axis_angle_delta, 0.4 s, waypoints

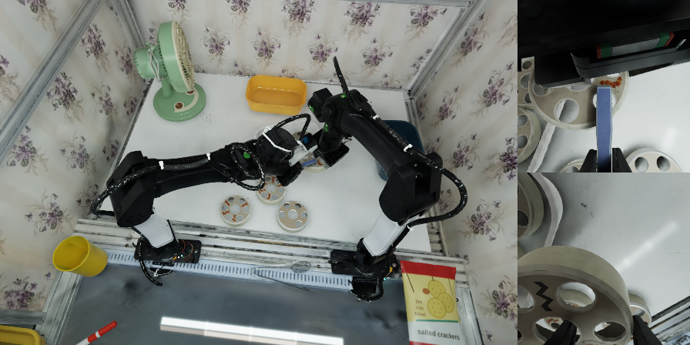R 272 -160 155, 0 -1 -100, -72 -69 0, 40. L 233 -84 175, 38 -63 -68, -86 -52 0, 10. Camera -196 8 894, 49 3 -87, 7 -100 0

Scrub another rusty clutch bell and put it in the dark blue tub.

right position: -0.2 -0.1 0.0; rotation: -0.35 0.80 0.49 0.9; gripper: 0.0
left position: -1.6 -0.5 0.6; rotation: -0.44 -0.19 -0.88 2.6; gripper: 0.0
